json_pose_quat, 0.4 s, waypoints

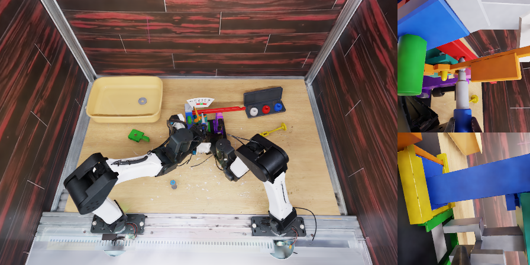R 384 -24 58, 85 48 -20, 30 -14 94, 0. L 338 -16 171, 80 -50 -33, 6 -48 88, 15. Camera -137 -15 981, 49 2 -87, 2 -100 -1
{"right": {"position": [0.384, -0.024, 0.058], "rotation": [0.241, 0.480, 0.610, 0.582], "gripper": 0.000}, "left": {"position": [0.338, -0.016, 0.171], "rotation": [0.444, 0.775, 0.251, 0.373], "gripper": 0.015}}

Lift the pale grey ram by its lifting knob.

{"right": {"position": [0.382, -0.022, 0.054], "rotation": [0.266, 0.420, 0.646, 0.579]}, "left": {"position": [0.333, -0.020, 0.169], "rotation": [0.445, 0.777, 0.248, 0.371], "gripper": 0.000}}
